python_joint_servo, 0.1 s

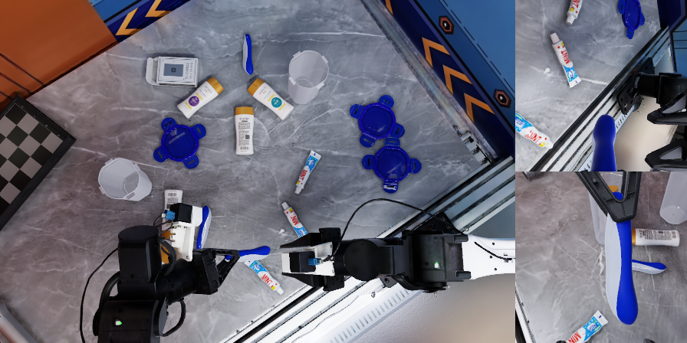R joints 57 45 37 -24 -2 0, 151 -59 206, 43 73 -53, 86 -52 -2, 41. L joints -33 86 74 -54 45 -20, 213 25 220, -15 -75 -64, -32 -58 75, 15. Camera 216 -34 1023, 12 -8 -99, -56 -83 0
right.servo_j([0.990, 0.782, 0.638, -0.416, -0.035, 0.002])
right.gripper.move(0.041)
left.servo_j([-0.577, 1.505, 1.292, -0.948, 0.789, -0.351])
left.gripper.move(0.015)

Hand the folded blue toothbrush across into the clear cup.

right.servo_j([1.163, 0.888, 0.693, -0.532, 0.199, 0.252])
right.gripper.move(0.042)
left.servo_j([-0.479, 1.558, 1.412, -1.134, 0.842, -0.209])
left.gripper.move(0.000)
